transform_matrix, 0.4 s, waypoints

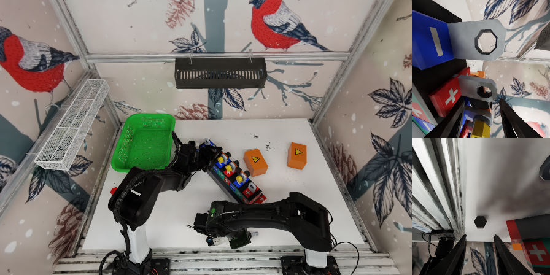R 105 -69 58, 10 -45 -89, 98 22 0, 42. L 419 12 137, 58 -77 -27, 16 -21 96, 54. Camera -111 72 887, 64 -1 -77, -2 -100 0
right matrix: -0.195 0.975 0.104 0.105 0.868 0.221 -0.446 -0.069 -0.458 0.003 -0.889 0.058; gripper: 0.042
left matrix: 0.796 0.156 0.584 0.419 0.605 -0.215 -0.767 0.012 0.006 0.964 -0.266 0.137; gripper: 0.054

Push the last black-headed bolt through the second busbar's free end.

left matrix: 0.797 0.159 0.583 0.426 0.604 -0.216 -0.767 0.002 0.004 0.963 -0.268 0.137
